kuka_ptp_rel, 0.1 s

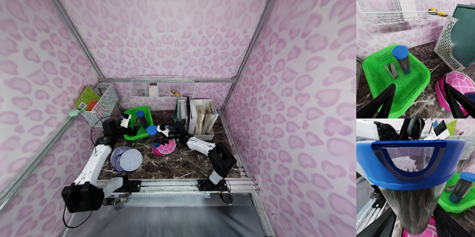R joints 40 94 57 26 -50 -7, 257 88 244, -2 99 -12, 100 2 -3, 62. L joints 4 64 55 -22 26 12, 354 256 252, 80 -38 -47, -41 -91 4, 91. Camera -110 -68 885, 64 0 -77, -1 -100 -1

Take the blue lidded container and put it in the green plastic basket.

R: PTP_REL {A1 -0.06, A2 -0.25, A3 -0.27, A4 -0.11, A5 0.09, A6 -0.10}
R: GRIP(20.5)
L: PTP_REL {A1 0.71, A2 -1.72, A3 0.14, A4 -2.83, A5 2.88, A6 1.97}
L: GRIP(91.2)
